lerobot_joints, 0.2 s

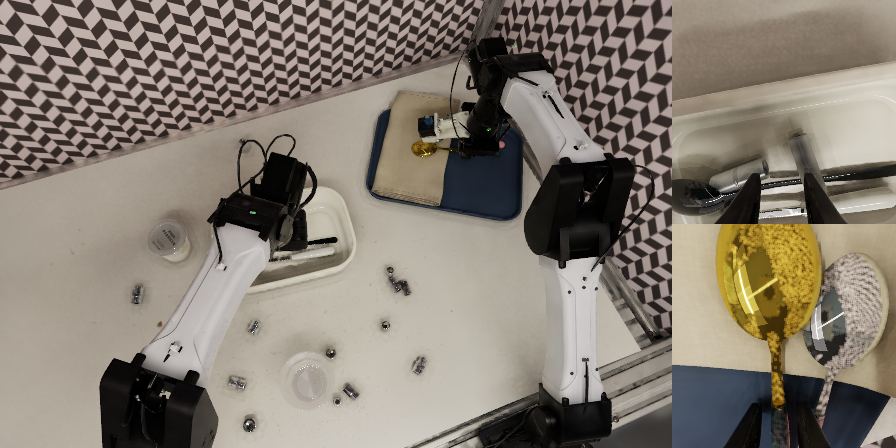R joints -13 148 136 -71 0 -80, 508 -427 21, 9 -3 -100, 91 -40 10, 23. L joints -37 141 125 -56 -7 -20, 451 -12 42, 31 -8 -95, -28 -96 -1, 30. Camera 142 1 766, 37 -15 -92, -35 -94 1
{"right_j1.pos": -13.5, "right_j2.pos": 148.0, "right_j3.pos": 135.6, "right_j4.pos": -71.3, "right_j5.pos": -0.3, "right_j6.pos": -79.9, "right_grip.pos": 25, "left_j1.pos": -37.2, "left_j2.pos": 140.9, "left_j3.pos": 125.1, "left_j4.pos": -56.2, "left_j5.pos": -7.3, "left_j6.pos": -20.3, "left_grip.pos": 33}

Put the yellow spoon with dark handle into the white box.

{"right_j1.pos": -13.5, "right_j2.pos": 148.2, "right_j3.pos": 136.0, "right_j4.pos": -71.6, "right_j5.pos": -0.5, "right_j6.pos": -79.8, "right_grip.pos": 26, "left_j1.pos": -37.2, "left_j2.pos": 140.9, "left_j3.pos": 125.1, "left_j4.pos": -56.2, "left_j5.pos": -7.3, "left_j6.pos": -20.3, "left_grip.pos": 34}
